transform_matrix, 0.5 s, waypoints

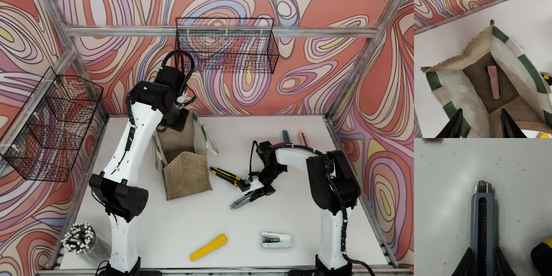R 294 -112 17, -31 47 -83, 88 47 -6, 28. L 426 164 300, 45 -5 -89, -29 -95 -9, 43. Camera -117 60 888, 63 0 -77, 0 -100 0
right matrix: -0.364 0.879 -0.307 0.294 0.748 0.473 0.466 -0.112 0.555 -0.060 -0.830 0.017; gripper: 0.028
left matrix: 0.842 -0.292 0.454 0.426 -0.302 -0.952 -0.052 0.164 0.447 -0.093 -0.890 0.300; gripper: 0.043

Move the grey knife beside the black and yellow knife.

right matrix: -0.393 0.876 -0.280 0.298 0.734 0.482 0.478 -0.108 0.554 -0.018 -0.832 0.021; gripper: 0.000
left matrix: 0.844 -0.296 0.446 0.426 -0.303 -0.951 -0.057 0.164 0.442 -0.087 -0.893 0.300; gripper: 0.044
